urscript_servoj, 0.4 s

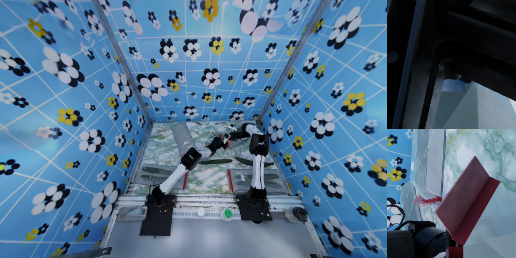R joints -7 146 119 -82 -70 -31, 463 -205 84, 2 94 -33, 19 -33 -92, 1. L joints -45 165 122 35 13 3, 476 -247 25, 49 -86 -16, -87 -50 0, 23. Camera -135 45 915, 65 3 -76, 1 -100 -4
servoj([-0.1212, 2.5508, 2.0829, -1.4269, -1.2176, -0.5449]) # right
rq_move(252) # right
servoj([-0.7938, 2.8717, 2.1233, 0.6072, 0.2281, 0.0467]) # left
rq_move(193) # left

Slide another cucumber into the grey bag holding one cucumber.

servoj([-0.1211, 2.5508, 2.0846, -1.4270, -1.2174, -0.5435]) # right
rq_move(255) # right
servoj([-0.7929, 2.8708, 2.1239, 0.6166, 0.2353, 0.0493]) # left
rq_move(201) # left
